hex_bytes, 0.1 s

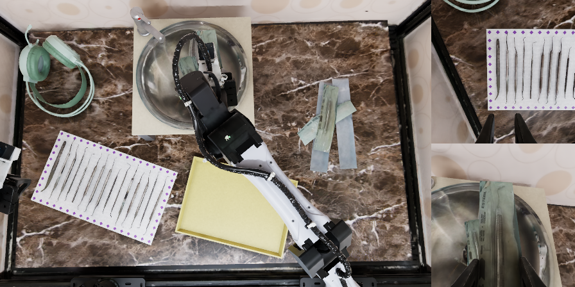R -18 689 255, -3 63 78, 99 -7 10, 43. L -479 735 7, 12 95 30, 94 -1 -34, 20. Camera 885, -2 99 13, 100 2 0

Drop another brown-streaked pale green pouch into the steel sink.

7F97BF83284F81A7CCB3C800800800800800800C80
